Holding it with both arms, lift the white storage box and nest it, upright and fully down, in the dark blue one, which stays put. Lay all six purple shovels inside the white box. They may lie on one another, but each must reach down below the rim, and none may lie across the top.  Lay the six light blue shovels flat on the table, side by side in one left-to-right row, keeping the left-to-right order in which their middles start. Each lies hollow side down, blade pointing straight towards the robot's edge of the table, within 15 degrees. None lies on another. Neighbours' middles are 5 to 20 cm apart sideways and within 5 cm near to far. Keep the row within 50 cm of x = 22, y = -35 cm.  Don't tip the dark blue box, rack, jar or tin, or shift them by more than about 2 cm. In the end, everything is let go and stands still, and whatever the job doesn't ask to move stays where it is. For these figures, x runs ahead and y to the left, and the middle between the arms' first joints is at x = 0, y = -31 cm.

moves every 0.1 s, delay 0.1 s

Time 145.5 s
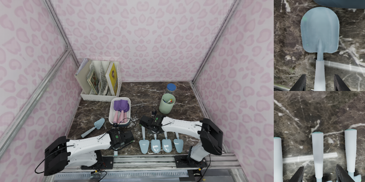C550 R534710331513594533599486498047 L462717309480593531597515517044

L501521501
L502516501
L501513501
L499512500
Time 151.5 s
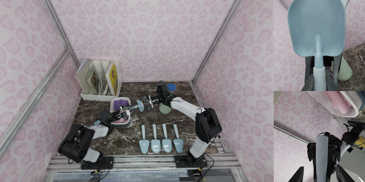C550 R500669356405524481529556423047 L499662350591480536540559430020

R495499496501497503500
R495499496501497503500
R495499496501496503500
R495500495500496503500
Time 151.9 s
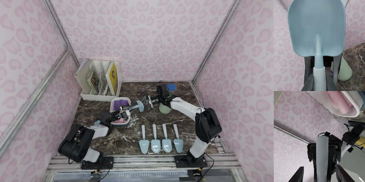C550 R500669356405524482529557423047 L499662349591480535540559430020

R496500495500496503500
R497501496500497502500
R498502497499497501500
R499503498
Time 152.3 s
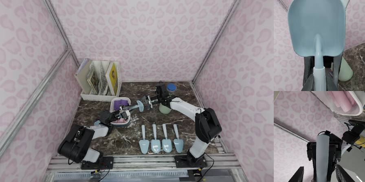C550 R499668355404522480529558424047 L499661349591479535540560431020

R500503499 L500502501
L500502501
hold
hold
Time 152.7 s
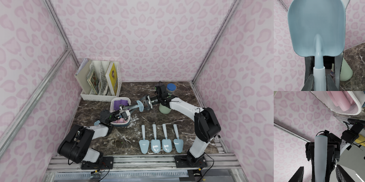C550 R499669355405521478530557424047 L499661349591480535540559430020

hold
hold
hold
R500499502
